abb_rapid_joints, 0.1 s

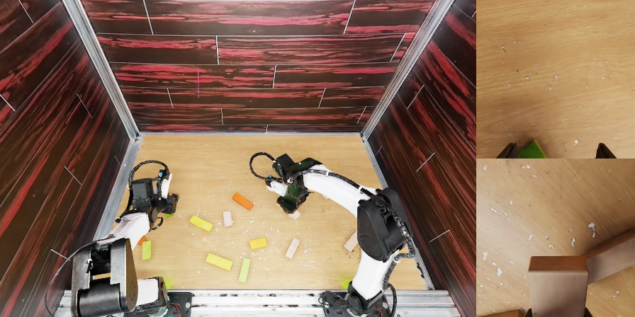R joints 30 107 80 -62 1 -14, 298 -127 79, 2 0 -100, 70 -71 1, 29. L joints 9 78 33 -1 14 15, 347 317 77, 70 -14 -70, -21 -98 -1, 53. Camera -109 62 881, 62 0 -78, 0 -100 0
T_ROB_R: MoveAbsJ [30.3,106.6,80.4,-62.1,0.8,-13.8], vmax, fine, tool0;
T_ROB_R: g_MoveTo 29.4;
T_ROB_L: MoveAbsJ [9.2,78.2,32.8,-0.7,14.4,15.4], vmax, fine, tool0;
T_ROB_L: g_MoveTo 53.3;

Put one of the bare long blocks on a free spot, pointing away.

T_ROB_R: MoveAbsJ [34.9,110.7,84.1,-62.8,0.6,7.1], vmax, fine, tool0;
T_ROB_R: g_MoveTo 18.0;
T_ROB_L: MoveAbsJ [10.5,79.4,39.9,-15.0,22.8,29.6], vmax, fine, tool0;
T_ROB_L: g_MoveTo 52.4;
